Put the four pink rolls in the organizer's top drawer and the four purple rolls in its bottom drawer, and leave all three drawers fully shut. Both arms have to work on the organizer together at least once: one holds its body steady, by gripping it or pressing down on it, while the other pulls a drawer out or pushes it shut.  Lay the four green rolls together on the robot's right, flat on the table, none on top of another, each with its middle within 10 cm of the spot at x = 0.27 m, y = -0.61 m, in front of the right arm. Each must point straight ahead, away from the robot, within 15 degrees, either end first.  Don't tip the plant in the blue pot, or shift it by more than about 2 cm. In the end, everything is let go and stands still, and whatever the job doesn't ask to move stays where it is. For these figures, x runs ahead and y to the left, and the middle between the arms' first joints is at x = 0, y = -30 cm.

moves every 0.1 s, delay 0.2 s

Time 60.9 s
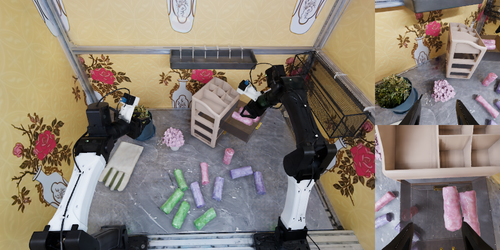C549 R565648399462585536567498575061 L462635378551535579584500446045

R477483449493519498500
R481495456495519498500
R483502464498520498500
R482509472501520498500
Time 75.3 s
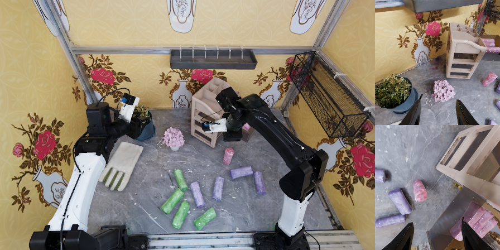C549 R546661379504593537495463593060 L462635378551535579584500446045

R507526499500494470500
R508537500496495471500
R508541496494495471500
R508536494494495473500
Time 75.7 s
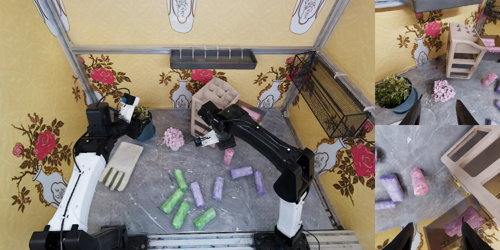C549 R544669378529586542471466589060 L462635378551535579584500446045

R507530496495495475500
R507527496495495476500
R508526495494495476500
R508524494494495477500
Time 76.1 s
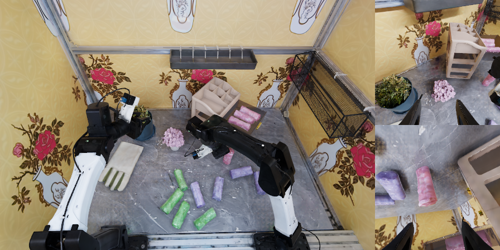C549 R543682377544581539461478589060 L462635378551535579584500446045

R507522494494495478500
R507513495496496482500
R506505496497497485500
R506495497499498490500
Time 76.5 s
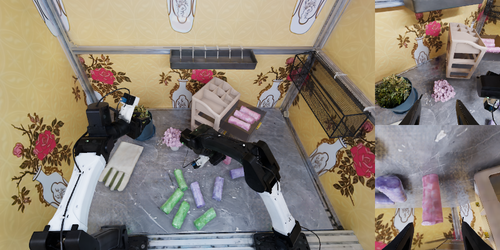C549 R543693377557573537454492588060 L462635378551535579584500446045

R505490497500499493500
R505488497500499494500
R505488496499499495500
R504488496499499495500
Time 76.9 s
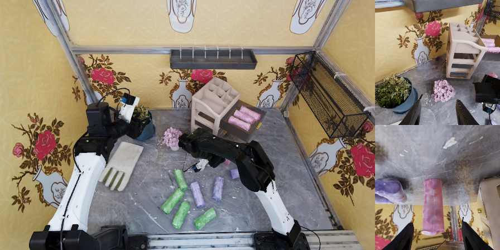C549 R543696377561570537452496587060 L462635378551535579584500446045

R504488496499499495500
R504490496499500496500
R504494496499500496500
R504497497
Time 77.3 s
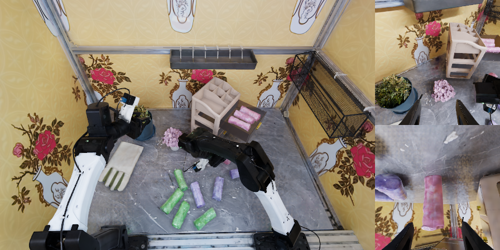C549 R543695377562569537451497587060 L462635378551535579584500446045

R502499499
hold
hold
R499502500
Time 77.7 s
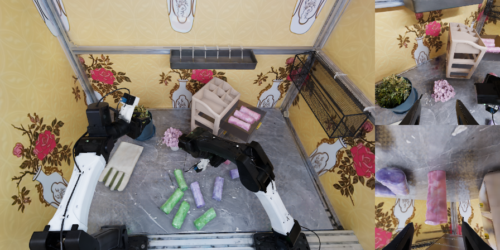C549 R544693376564567537451499587060 L462635378551535579584500446045

R500502500
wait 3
R509509504
R519516508
R523520511
R523515515502500503500
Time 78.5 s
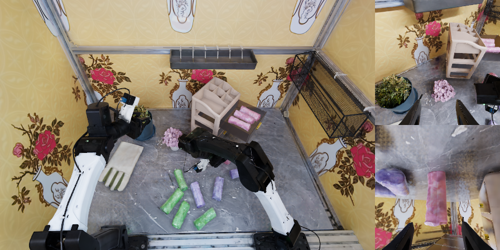C549 R545696375565567536451501587060 L462635378551535579584500446045

R518509518504500505500
R515506517505499505500
R511503516505498505500
R510502516505498504500
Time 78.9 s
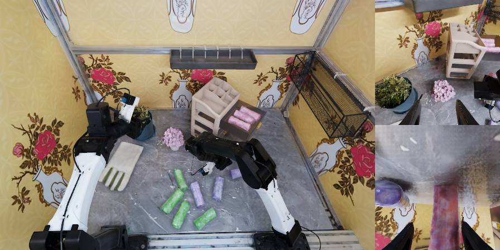C549 R553704378567566533452505588060 L462635378551535579584500446045

R507497513505499504500
R504493511505499504500
R502490508504499503500
R502489506503499503500
